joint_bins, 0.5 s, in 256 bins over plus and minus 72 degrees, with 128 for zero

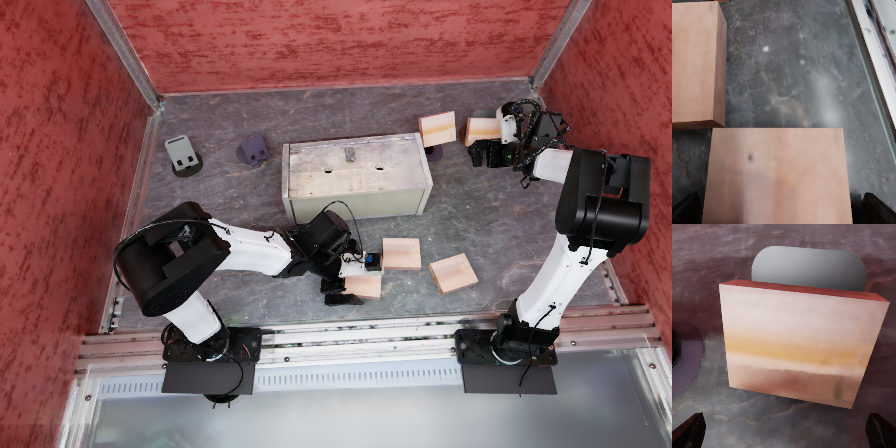R joints -10 112 63 4 -20 -10, 487 -343 58, 71 20 -68, 18 -98 -10, 94. L joints -52 94 33 4 27 34, 143 -5 16, -7 -66 -75, -100 9 1, 95. Camera -138 35 845, 46 2 -89, 1 -100 -1

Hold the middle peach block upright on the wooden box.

128 127 126 129 128 128 255 128 128 128 128 128 128 254
